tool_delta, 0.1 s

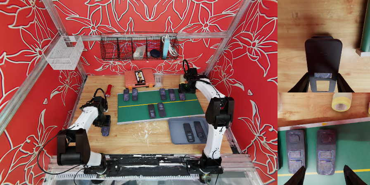R 334 770 596, -5 93 36, 100 5 0, 68. L -246 803 341, 1 100 2, 100 -1 -2, 47. Camera 864, -2 79 61, 100 2 0

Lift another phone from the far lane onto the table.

R493504515494496499501 L494499516501495500456
